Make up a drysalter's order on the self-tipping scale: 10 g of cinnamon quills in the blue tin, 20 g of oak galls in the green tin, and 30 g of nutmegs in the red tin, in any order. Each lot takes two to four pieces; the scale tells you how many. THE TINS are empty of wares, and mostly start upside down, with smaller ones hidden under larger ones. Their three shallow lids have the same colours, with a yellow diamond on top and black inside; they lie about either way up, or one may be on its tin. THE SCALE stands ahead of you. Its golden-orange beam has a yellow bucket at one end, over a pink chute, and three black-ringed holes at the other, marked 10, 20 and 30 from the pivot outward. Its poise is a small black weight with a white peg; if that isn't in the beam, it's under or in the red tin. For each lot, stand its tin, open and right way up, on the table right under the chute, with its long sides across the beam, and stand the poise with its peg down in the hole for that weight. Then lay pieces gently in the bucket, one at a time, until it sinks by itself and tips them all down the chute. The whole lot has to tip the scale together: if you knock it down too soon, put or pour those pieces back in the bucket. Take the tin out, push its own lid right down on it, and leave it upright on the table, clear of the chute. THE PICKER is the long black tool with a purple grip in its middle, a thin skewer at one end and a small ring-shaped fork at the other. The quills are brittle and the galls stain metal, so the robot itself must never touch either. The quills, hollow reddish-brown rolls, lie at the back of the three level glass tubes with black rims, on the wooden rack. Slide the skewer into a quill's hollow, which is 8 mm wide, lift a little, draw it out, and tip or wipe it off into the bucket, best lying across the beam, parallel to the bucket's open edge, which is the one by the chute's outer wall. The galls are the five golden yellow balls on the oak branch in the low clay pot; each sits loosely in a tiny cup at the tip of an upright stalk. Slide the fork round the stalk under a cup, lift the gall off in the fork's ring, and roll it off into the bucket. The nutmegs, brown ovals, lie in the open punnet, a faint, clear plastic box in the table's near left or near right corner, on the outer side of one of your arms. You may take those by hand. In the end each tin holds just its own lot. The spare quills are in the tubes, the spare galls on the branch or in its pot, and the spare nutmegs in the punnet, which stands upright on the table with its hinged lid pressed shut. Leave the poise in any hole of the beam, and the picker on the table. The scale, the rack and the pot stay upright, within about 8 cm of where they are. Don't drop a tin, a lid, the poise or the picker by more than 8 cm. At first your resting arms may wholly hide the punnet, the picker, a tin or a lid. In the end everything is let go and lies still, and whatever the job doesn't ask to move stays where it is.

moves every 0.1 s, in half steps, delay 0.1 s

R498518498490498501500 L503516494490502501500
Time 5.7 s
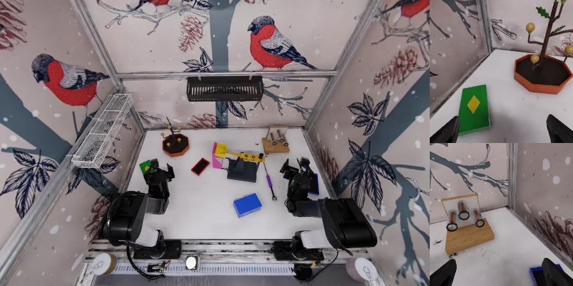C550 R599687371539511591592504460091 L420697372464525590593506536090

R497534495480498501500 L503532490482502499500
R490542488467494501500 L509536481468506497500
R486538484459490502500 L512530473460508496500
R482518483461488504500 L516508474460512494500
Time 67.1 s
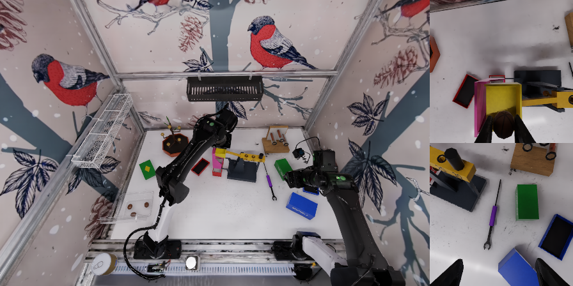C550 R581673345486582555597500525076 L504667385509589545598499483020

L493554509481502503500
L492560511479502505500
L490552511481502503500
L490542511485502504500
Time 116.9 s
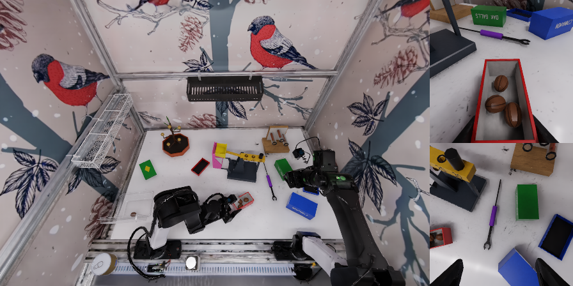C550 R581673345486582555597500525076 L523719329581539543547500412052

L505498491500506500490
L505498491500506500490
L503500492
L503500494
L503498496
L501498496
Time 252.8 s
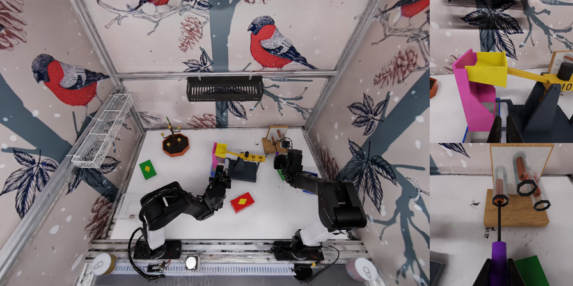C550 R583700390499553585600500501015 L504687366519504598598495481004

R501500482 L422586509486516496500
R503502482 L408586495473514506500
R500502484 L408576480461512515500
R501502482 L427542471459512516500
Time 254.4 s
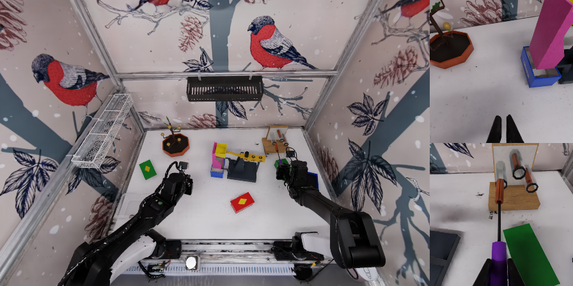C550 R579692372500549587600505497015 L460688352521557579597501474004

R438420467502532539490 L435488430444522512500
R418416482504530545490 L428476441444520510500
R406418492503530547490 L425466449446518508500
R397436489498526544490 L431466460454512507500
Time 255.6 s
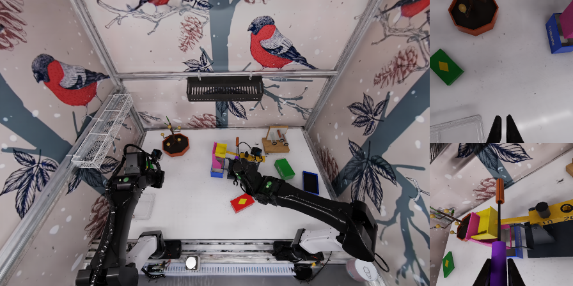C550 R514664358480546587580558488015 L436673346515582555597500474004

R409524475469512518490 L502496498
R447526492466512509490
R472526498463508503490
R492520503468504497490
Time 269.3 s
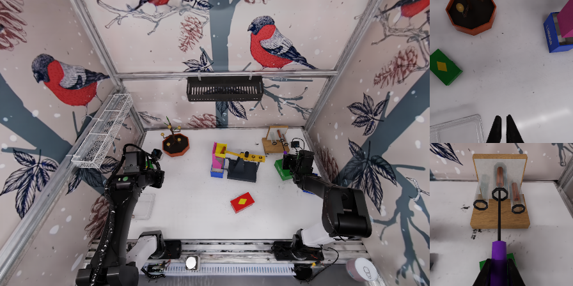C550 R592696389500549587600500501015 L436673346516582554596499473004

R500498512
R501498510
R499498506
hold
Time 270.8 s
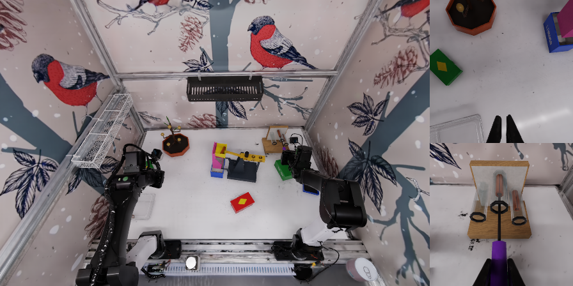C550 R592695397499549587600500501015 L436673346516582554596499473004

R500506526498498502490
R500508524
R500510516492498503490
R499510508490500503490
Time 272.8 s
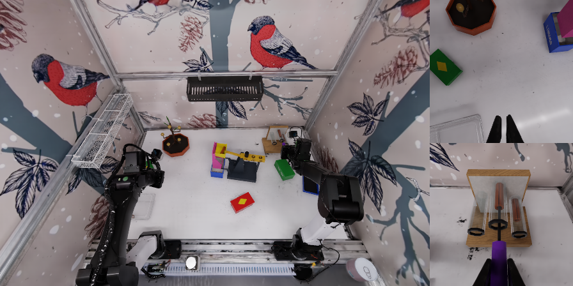C550 R592693401499553585600500501015 L436673346516582554596499473004

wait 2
R502500498
R503500496
R501500492
R500500488
R500504484
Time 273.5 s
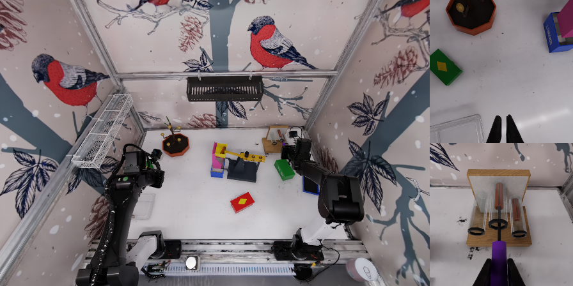C550 R592693401499553585600500501015 L436673346516582554596499473004

R501504482
R501506480
R501506480
R501506482
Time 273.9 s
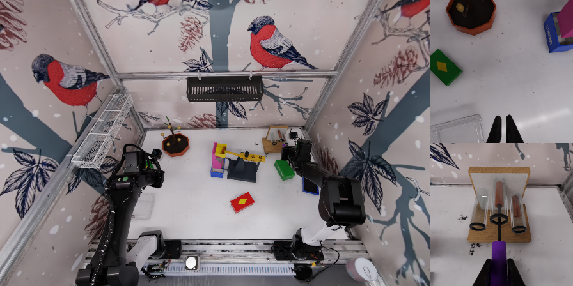C550 R592693398499553585600500501015 L436673346516582554596499473004

R501506482
R501508482
R501508482
R503508482
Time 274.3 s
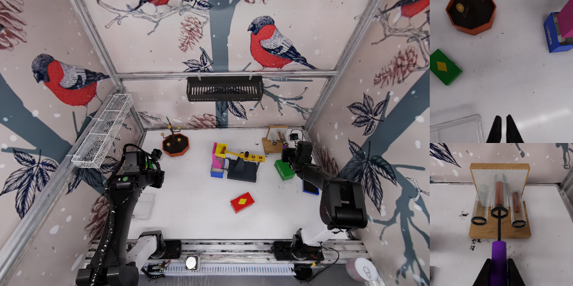C550 R592693396499554584600500501015 L436673346516582554596499473004

R502506484
R502506484504502501490
R500504484
R500506484
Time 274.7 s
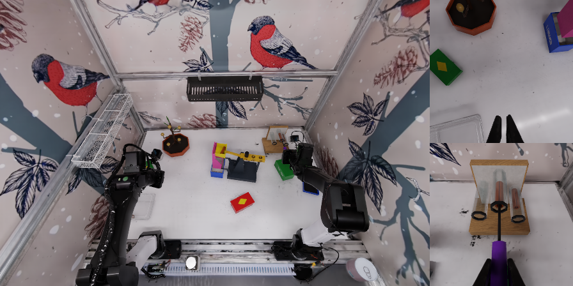C550 R592694393500553585600500501015 L436673346516582554596499473004

R500504484
R502504488
R501506492
R503506496
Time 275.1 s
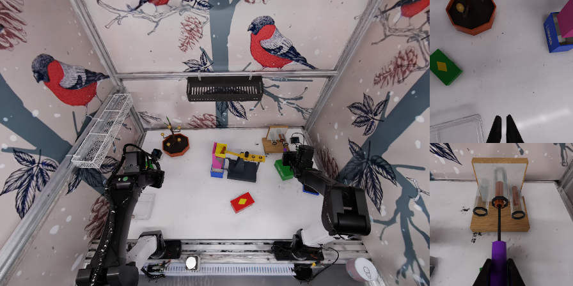C550 R592693391500553585600500501015 L436673346516582554596499473004

R503508496
R503508496
R503508496
R502506498
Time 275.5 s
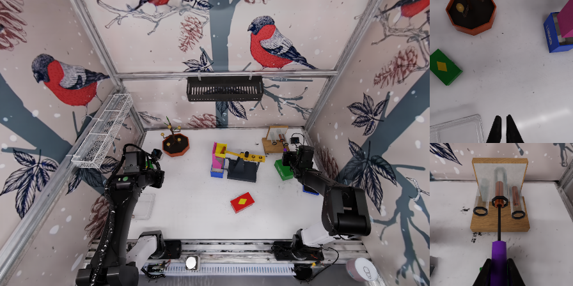C550 R592694391500553585600500501015 L436673346516582554596499473004

hold
hold
hold
R500504498
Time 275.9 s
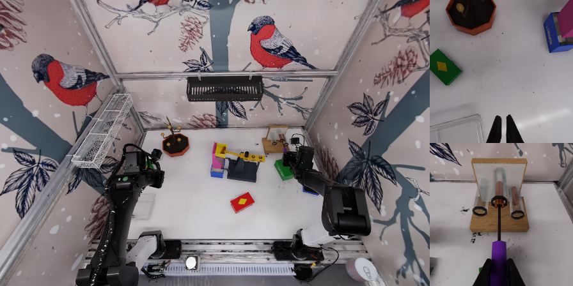C550 R592694391500551586600500500015 L436673346516582554596499473004

R500504498
R500504498
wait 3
R501502496
R499502490
R498502484
R499498482
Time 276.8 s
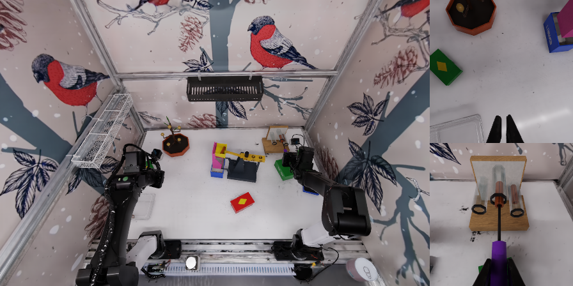C550 R592695390500553585600500500015 L436673346516582554596499473004

R499492482
R499492482
R499496480
R497498477
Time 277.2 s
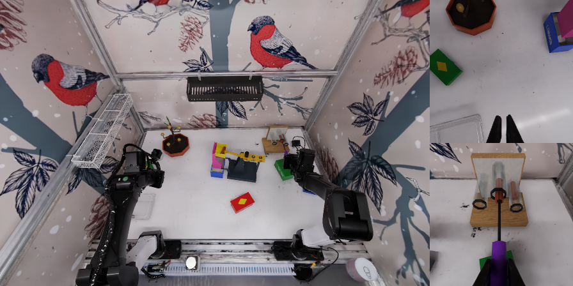C550 R592694387500552585600500500015 L436673346516582554596499473004

R498498475498500500490
R496496473
R496496469
R497502465
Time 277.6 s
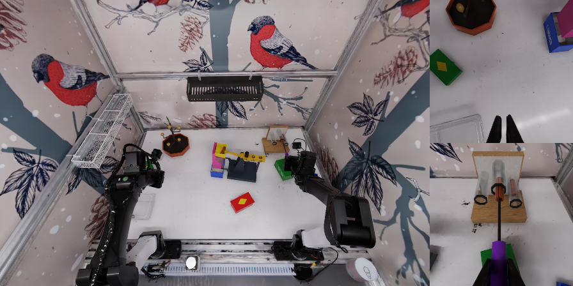C550 R592694383501551586600500499015 L436673346516582554596499473004

R499506465496502501490
R497506465494502501490
R493506465493504503490
R488504460491508507490
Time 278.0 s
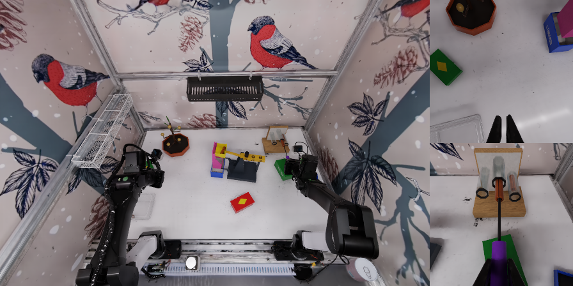C550 R592693378501552585600501499015 L436673346516582554596499473004

R484504455488514510490
R458484455489518517490
R434468456491522523490
R406448464494520529490
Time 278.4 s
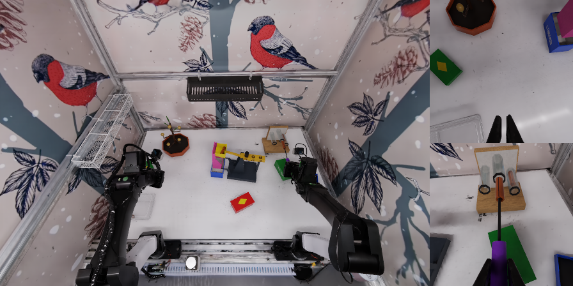C550 R586690372502553585600507493015 L436673346516582554596499473004

R399432473497522532490
R391422482501522535490
R389424482503522537490
R388434480503522537490
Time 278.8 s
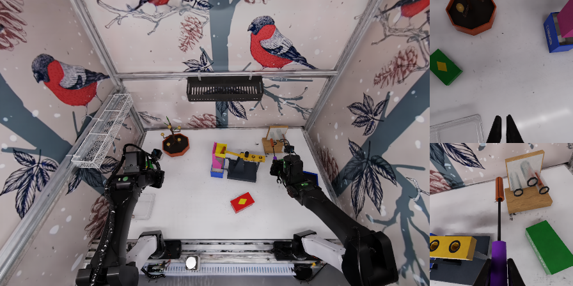C550 R564678369495552585597524491015 L436673346516582554596499473004

R384440479503524535490
R380448480501524535490
R380456480501524533490
R380462476499524532490
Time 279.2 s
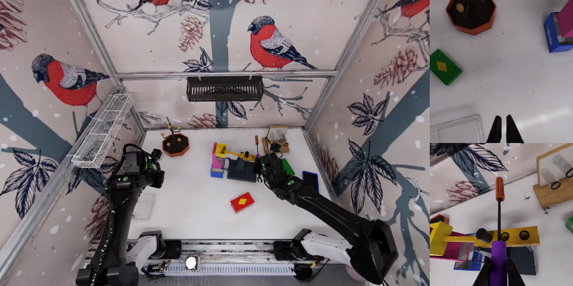C550 R540669365488549586590542489015 L436673346516582554596499473004

R378466474499522532490
R373474471497520532490
R371482469496518530490
R377496470488514525490
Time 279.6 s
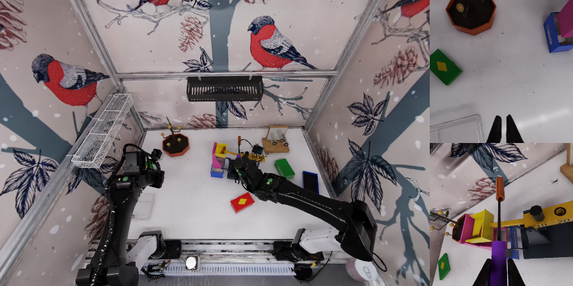C550 R516665360483547586581557485015 L436673346516582554596499473004

R385508471483510520490
R418516478476508513490
R446520484471504506490
R479514493469502502490
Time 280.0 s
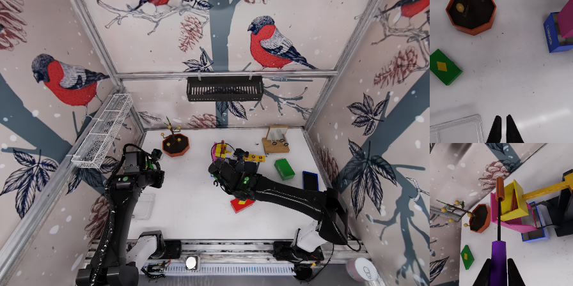C550 R499665358479553582573564477015 L436673346516582554596499473004

R492506499472500498490
R500502502480500497490
R503502508491500495490
R502510502495500493490
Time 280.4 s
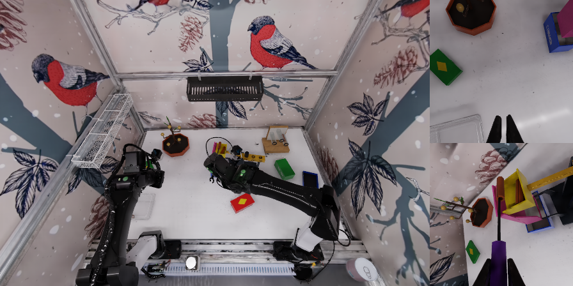C550 R497663358477559577570565471015 L436673346516582554596499473004

R500510500495500491490
R500510498497500492490
R500508500497500492490
R500508498497498492490
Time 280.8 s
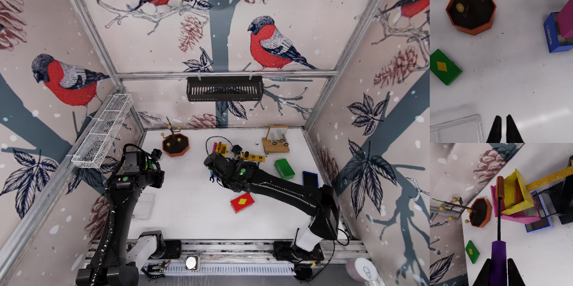C550 R497663358477560577570565471015 L436673346516582554596499473004

R500508498497498492490
R500506500499498494490
hold
hold
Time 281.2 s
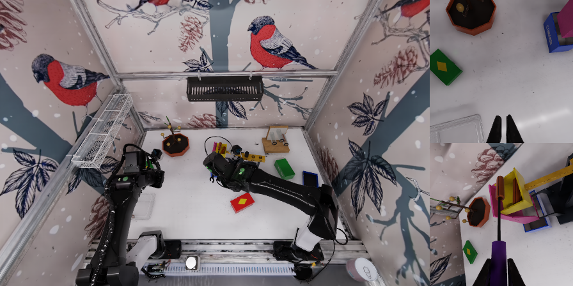C550 R497664358478561576572563470015 L436673346516582554596499473004

hold
hold
hold
R501504496496500497490
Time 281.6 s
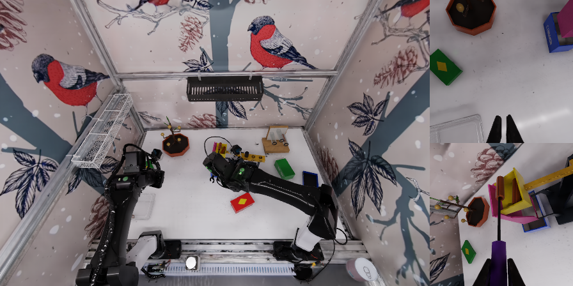C550 R497664358478561576573562471015 L436673346516582554596499473004

R503510490490498497490
R505512491480498497490
R510512489470498500490
R511504496467500501490
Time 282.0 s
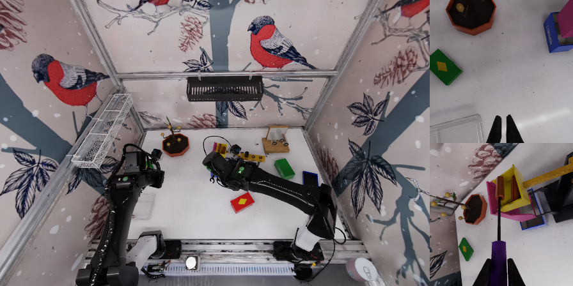C550 R497664358478566572575559469015 L436673346516582554596499473004

R515502496465502501490
R513502494465502501490
R514504490464502501490
R512498488465504501490
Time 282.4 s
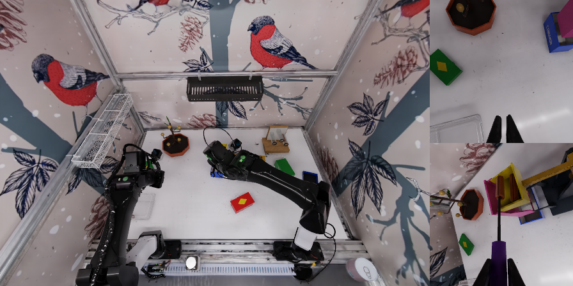C550 R497661360477575562573556461015 L436673346516582554596499473004

R510492487467504503490
R505490482477504505490
R501492478485504504490
R500498472492504501490
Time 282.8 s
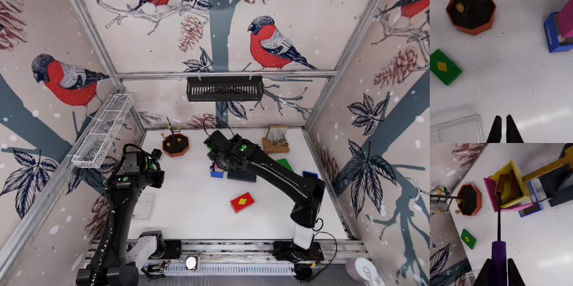C550 R497657359475580555571554455015 L436673346516582554596499473004

R498498473496506501490
R496496471
R496490471502506500490
R500482474508506499490
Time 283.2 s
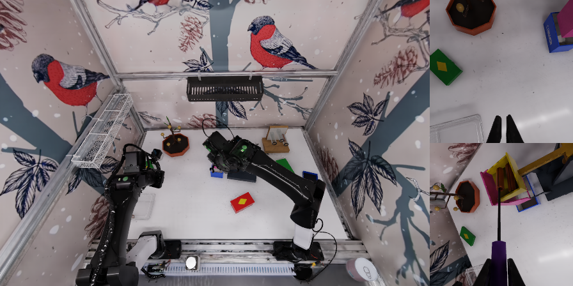C550 R496656356475581554571553453015 L436673346516582554596499473004

R500474472514506498490
R502476472514504500490
R506476475510504501490
R513480484508504503490
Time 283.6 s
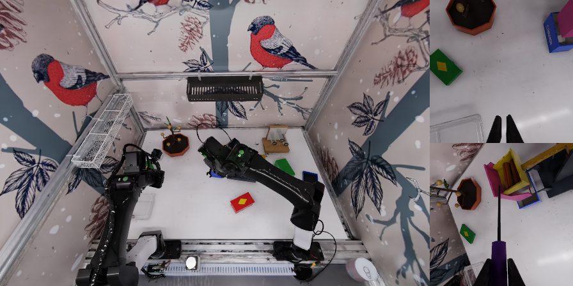C550 R494655352476579557573553457015 L436673346516582554596499473004

R513482492506506503490
R513486494506506503490
R511486494504506503490
R511486494503504505490
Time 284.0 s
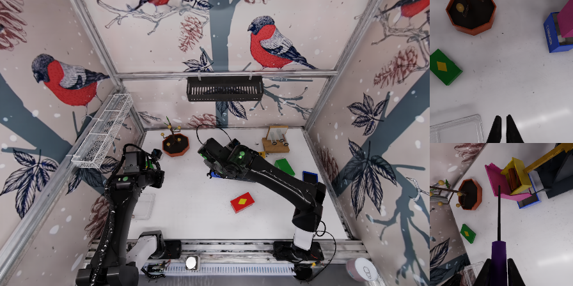C550 R494655351476578558572554457015 L436673346516582554596499473004

R511488494503504505490
R509488493504504503490
R503490496
R498496500
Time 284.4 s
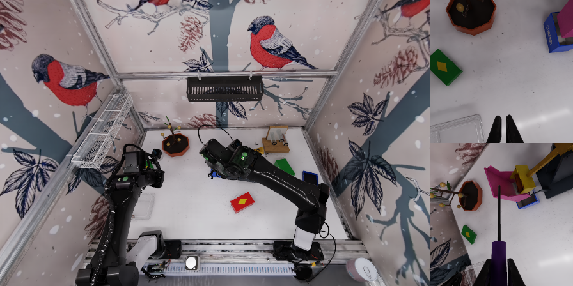C550 R496653350476577559571555457015 L436673346516582554596499473004

hold
hold
hold
hold
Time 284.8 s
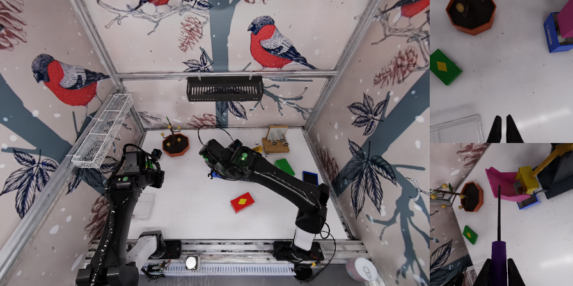C550 R496653350476577560571556456015 L436673346516582554596499473004

hold
hold
hold
hold
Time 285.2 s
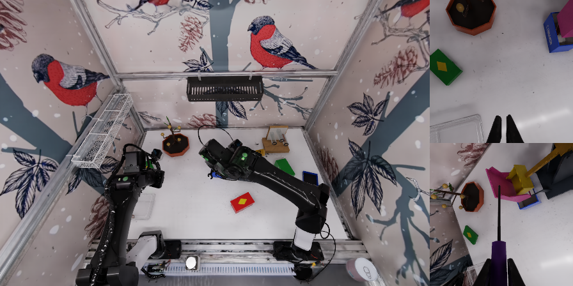C550 R496653350476577560571556456015 L436673346516582554596499473004

hold
hold
hold
hold
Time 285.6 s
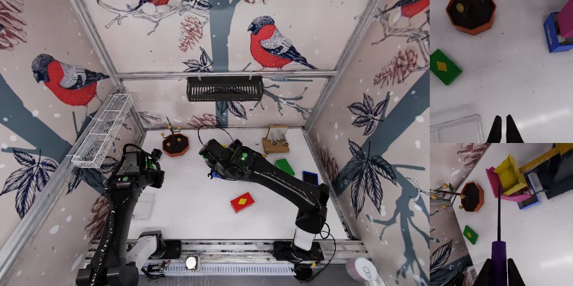C550 R496653350476577560571556456015 L436673346516582554596499473004

hold
hold
R497496506504498501490
R493492507508496501490
R481482505520486499490
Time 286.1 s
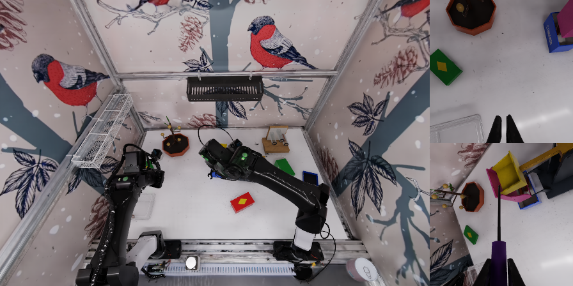C550 R495652351475576560570557457015 L436673346516582554596499473004

R474474500533476497490
R458476482545456495490
R446476466555442496490
R436500454557430494490
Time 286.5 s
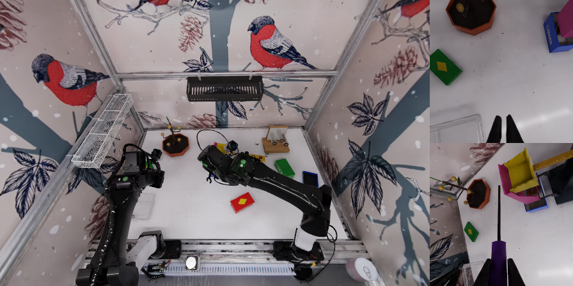C550 R491655347468569565579557478015 L436673346516582554596499473004

R424518452557424494490
R420542450554422492490
R415556445552418491490
R418560437550414491490
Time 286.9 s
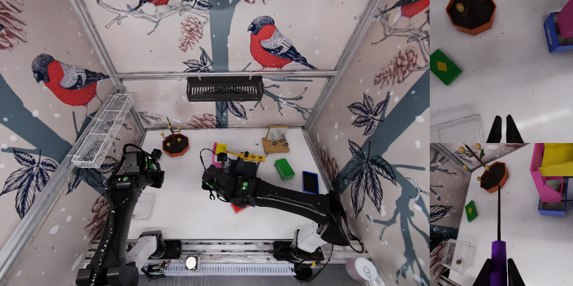C550 R485669339451560564585549520015 L436673346516582554596499473004

R421556434552414493490
R423548430553414496490
R424548428555414496490
R424554424555416494490
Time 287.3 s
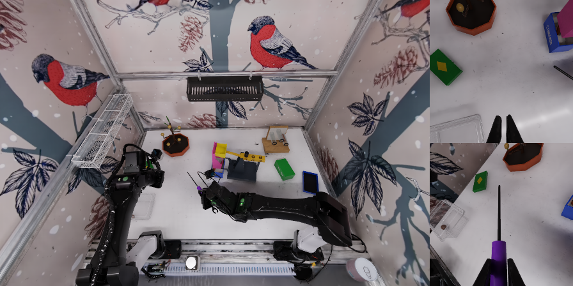C550 R478684329434554552573533560015 L436673346516582554596499473004

R426568423556416492490
R432574423552418491490
R436572424549422495490
R446566438538434500490
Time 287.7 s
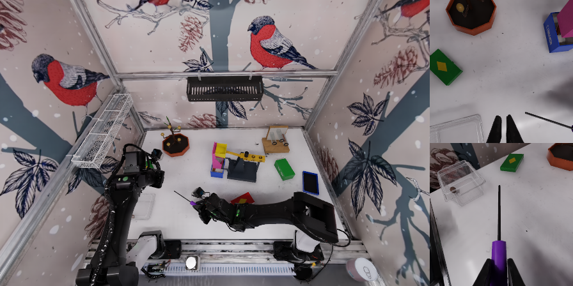C550 R471701320423552536548510587015 L436673346516582554596499473004

R456564445530444502490
R469562463518464505490
R479566475509476505490
R489558480503486505490
